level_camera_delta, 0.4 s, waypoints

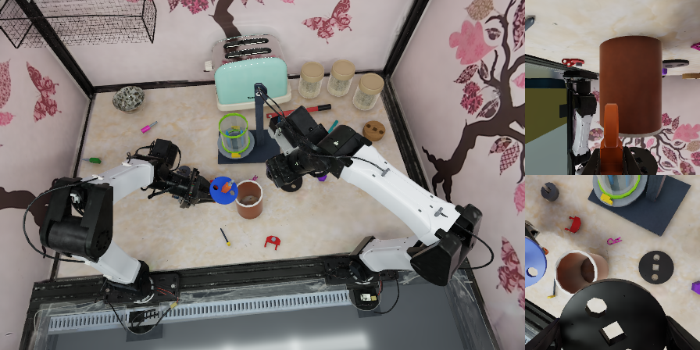R 45 686 370, -35 89 30, 84 15 53, 81. L -139 803 342, 90 42 -14, 16 0 99, 14. Camera 915, -1 89 45, 100 1 0

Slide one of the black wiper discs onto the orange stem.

R424456474510474518459 L500500500500500500486
